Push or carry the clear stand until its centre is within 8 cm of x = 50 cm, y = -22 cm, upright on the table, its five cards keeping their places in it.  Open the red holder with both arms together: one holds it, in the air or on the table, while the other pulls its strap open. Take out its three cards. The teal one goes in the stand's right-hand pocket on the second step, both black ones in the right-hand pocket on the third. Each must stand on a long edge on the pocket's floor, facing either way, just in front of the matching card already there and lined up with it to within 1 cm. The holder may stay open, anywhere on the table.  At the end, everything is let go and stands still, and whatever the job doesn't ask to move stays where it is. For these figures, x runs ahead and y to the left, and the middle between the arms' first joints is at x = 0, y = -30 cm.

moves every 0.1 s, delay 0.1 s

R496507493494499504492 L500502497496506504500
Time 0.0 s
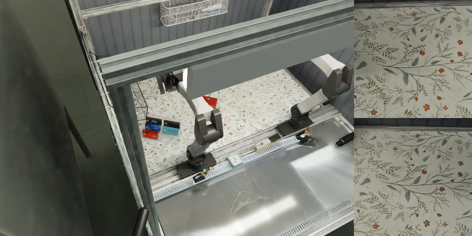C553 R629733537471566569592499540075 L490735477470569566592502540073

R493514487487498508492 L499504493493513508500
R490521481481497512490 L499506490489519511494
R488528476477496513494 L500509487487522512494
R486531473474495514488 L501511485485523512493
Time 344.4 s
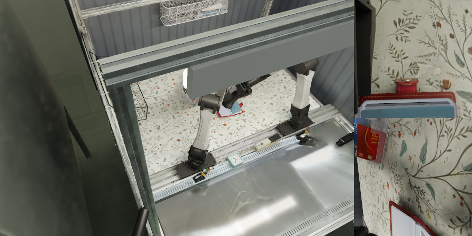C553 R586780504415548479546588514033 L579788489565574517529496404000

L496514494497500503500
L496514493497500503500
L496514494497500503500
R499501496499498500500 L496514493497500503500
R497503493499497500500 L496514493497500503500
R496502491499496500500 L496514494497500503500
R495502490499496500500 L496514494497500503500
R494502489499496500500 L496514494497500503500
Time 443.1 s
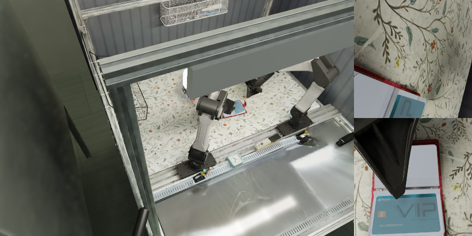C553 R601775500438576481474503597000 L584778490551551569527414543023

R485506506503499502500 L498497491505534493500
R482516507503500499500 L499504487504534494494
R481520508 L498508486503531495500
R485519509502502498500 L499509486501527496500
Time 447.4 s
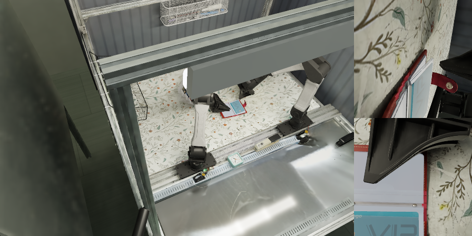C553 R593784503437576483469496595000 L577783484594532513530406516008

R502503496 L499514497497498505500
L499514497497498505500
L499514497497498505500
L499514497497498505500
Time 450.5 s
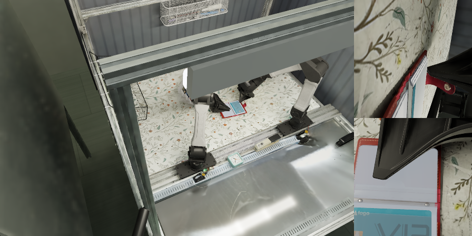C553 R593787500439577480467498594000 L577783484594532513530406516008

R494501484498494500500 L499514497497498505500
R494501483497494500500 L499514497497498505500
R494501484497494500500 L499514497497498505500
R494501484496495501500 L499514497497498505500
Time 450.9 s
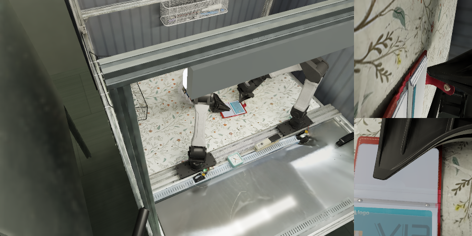C553 R593787500440578481466497594000 L577783484594532513530406516008

R494501484496495501500 L499514497497498505500
R495501484496495501500 L499514497497498505500
R495501484496495501500 L499514497497498505500
R495501484495495501500 L499514497497498505500
R495501484495495501500 L499514497497498505500
R495501484495495501500 L499514497497498505500
R495501484495495501500 L499514497497498505500
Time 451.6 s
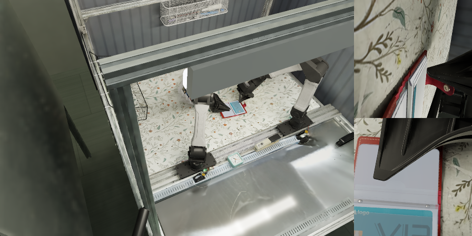C553 R592787500440578481466496594000 L577783484594532513530406516008

R495501484495495501500 L499514497497498505500
R496501484495495501500 L499514497497498505500
R496501484495495501500 L499514497497498505500
R496501485495495501500 L499514497497498505500
R496501485495495501500 L499514497497498505500
R496501485495496501500 L499514497497498505500
R496501485495496501500 L499514497497498505500
R496501485495496501500 L499514497497498505500
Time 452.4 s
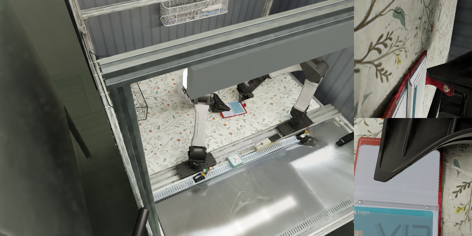C553 R592787500440578481465496594000 L577783484594532513530406516008

R497501485495496500500 L499514497497498505500
R498501486495496500500 L499514497497498505500
R498502486495496500500 L499514497497498505500
R498501486495496500500 L499514497497498505500
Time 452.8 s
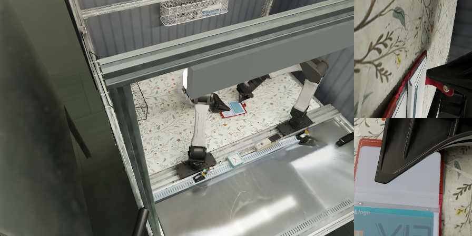C553 R592787500440578481465496593000 L577783484594532513530406516008

R498501486495496500500 L499514497497498505500
R498501486495496500500 L499514497497498505500
R498502486495496500500 L499514497497498505500
R498502486495496500500 L499514497497498505500
R498502486495496500500 L499514497497498505500
R499502486495496500500 L499514497497498505500
R499502486495496500500 L499514497497498505500
R498500487495496500500 L499514497497498505500
R498499487495496501500 L499514497497498505500
R497499485495496501500 L499514497497498505500
R496499484495495501500 L499514497497498505500
R496499484495495501500 L499514497497498505500
R496499484495495501500 L499514497497498505500
R497499484495495501500 L499514497497498505500
R497499484495495501500 L499514497497498505500
R497499484495495501500 L499514497497498505500
R497499484495495501500 L499514497497498505500
R497499484495496501500 L499514497497498505500
R497499484495496501500 L499514497497498505500
R497499484495496501500 L499514497497498505500
R497499484495496500500 L499514497497498505500
R497499484495496500500 L499514497497498505500
R497499484495496500500 L499514497497498505500
R497499484495496501500 L499514497497498505500
R498499484495496501500 L499514497497498505500
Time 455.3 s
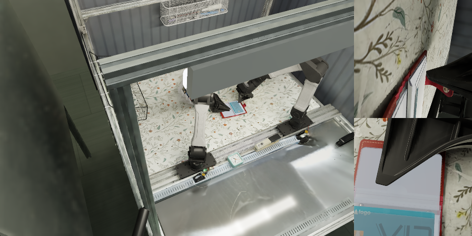C553 R591787500440578481464495593000 L577783484594532513530406516008

R497500486495496501500 L499514497497498505500
R496500488496497501500 L499514497497498505500
R495500490497497501500 L499514497497498505500
R494500493497498501500 L499514497497498505500
R493501495498498501500 L499514497497498505500
R493501497 L499514497497498505500
R493501497 L499514497497498505500
R493501496 L499514497497498505500
R493501496 L499514497497498505500
R493501497 L499514497497498505500
R493501497 L499514497497498505500
R493501497 L499514497497498505500
R493501497 L499514497497498505500
R493501497 L499514497497498505500
R493501496 L499514497497498505500
R493501496 L499514497497498505500
R493501497 L499514497497498505500
R493501497 L499514497497498505500
R493501496 L499514497497498505500
R492500497 L499514497497498505500
R492499497499499502500 L499514497497498505500
R492497497 L499514497497498505500
R492496498500499503500 L499514497497498505500
R492496498500498503500 L499514497497498505500
R492497497500498503500 L499514497497498505500
R492497498500498503500 L499514497497498505500
R492496498500498503500 L499514497497498505500
R492497497500498503500 L499514497497498505500
R492496498500498503500 L499514497497498505500
R492496498500498503500 L499514497497498505500
R492497498500498503500 L499514497497498505500
R492497498500498503500 L499514497497498505500
R492496497500498503500 L499514497497498505500
R492497497500498503500 L499514497497498505500
R492496498500498503500 L499514497497498505500
R492497498500498503500 L499514497497498505500
R492495498500499503500 L499514497497498505500
R492494499500499503500 L499514497497498505500
R492492500501499504500 L499514497497498505500
R492491501501499504500 L499514497497498505500
R492491501501499504500 L499514497497498505500
R492491501501499504500 L499514497497498505500
R492491501501499504500 L499514497497498505500
R492491501501499504500 L499514497497498505500
R492491501501499504500 L499514497497498505500
R492492501501499504500 L499514497497498505500
R492492501501499504500 L499514497497498505500
R493492502501499504500 L499514497497498505500
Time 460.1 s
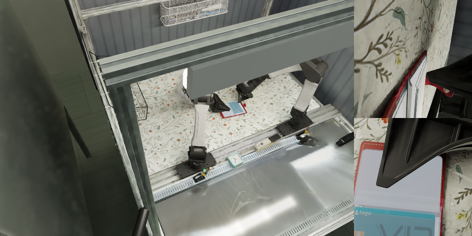C553 R591786499440578480463496593000 L577783484594532513530406516008

R494494503501500503500 L499514497497498505500
R499496509503502501500 L499514497497498505500
R502498512504503500500 L499514497497498505500
R503499510504503499500 L499514497497498505500
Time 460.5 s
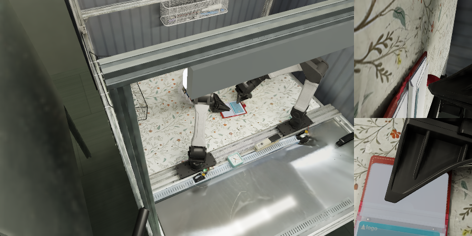C553 R588785497438575477461496592000 L577783484594532513530406516008

R503501508503502498500 L499514497497498505500
R504502508502502498500 L499514497497498505500
R504502506502502498500 L499514497497498505500
R504503503 L499514497497498505500
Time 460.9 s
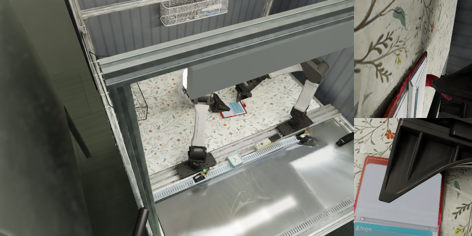C553 R588784499437575480463493593000 L577783484594532513530406516008

R502503500 L499514497497498505500
R502503498 L499514497497498505500
R501502498 L499514497497498505500
R501502497 L499514497497498505500
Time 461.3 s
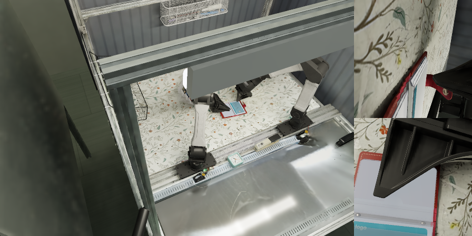C553 R588784500438576481463493593000 L577783484594532513530406516008

R501502497 L499514497497498505500
R501502497 L499514497497498505500
R501502498 L499514497497498505500
R501502498 L499514497497498505500
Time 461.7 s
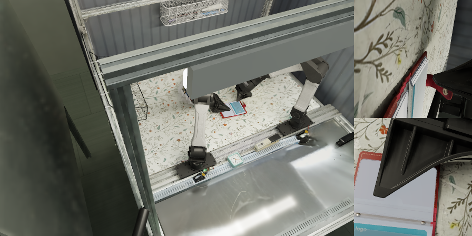C553 R588784500438576482463493593000 L577783484594532513530406516008

R501502498 L499514497497498505500
R501502498 L499514497497498505500
R505499502496497504500 L499514497497498505500
R508495506492494509500 L499514497497498505500
R510494506490491512500 L499514497497498505500
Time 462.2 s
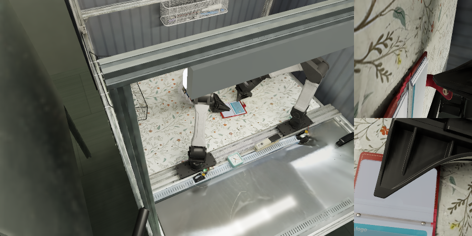C553 R589784500437575480463493593000 L577783484594532513530406516008

R508495503490490513500 L499514497497498505500
R503495498491488514500 L499514497497498505500
R497494496494489512500 L499514497497498505500
R497494497495490513500 L499514497497498505500
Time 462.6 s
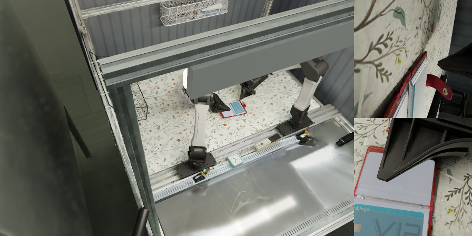C553 R593784503431566471459497591000 L577783484594532513530406516008

R498495500496490514500 L499514497497498505500
R500497502495490515500 L499514497497498505500
R499497502496492512500 L499514497497498505500
R496495499498494509500 L499514497497498505500
